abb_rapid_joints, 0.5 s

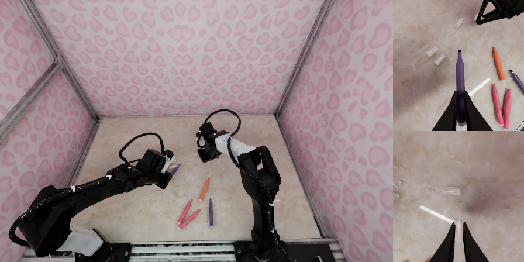R joints 25 117 85 -41 -4 -1, 408 -108 47, 24 18 -95, 45 -89 -5, 14. L joints -38 85 50 -21 4 -7, 281 67 91, 38 -40 -84, -55 -82 14, 14. Camera -114 -58 881, 64 0 -77, -2 -100 -1
T_ROB_R: MoveAbsJ [24.5,116.8,85.2,-40.9,-3.6,-1.3], vmax, fine, tool0;
T_ROB_R: g_MoveTo 14.3;
T_ROB_L: MoveAbsJ [-38.0,85.5,50.1,-21.3,4.5,-7.5], vmax, fine, tool0;
T_ROB_L: g_MoveTo 14.0;

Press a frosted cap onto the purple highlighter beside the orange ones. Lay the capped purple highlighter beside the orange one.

T_ROB_R: MoveAbsJ [31.6,103.7,62.2,-8.2,10.0,58.1], vmax, fine, tool0;
T_ROB_R: g_MoveTo 0.0;
T_ROB_L: MoveAbsJ [-25.2,99.5,66.5,-31.3,30.6,14.3], vmax, fine, tool0;
T_ROB_L: g_MoveTo 0.0;
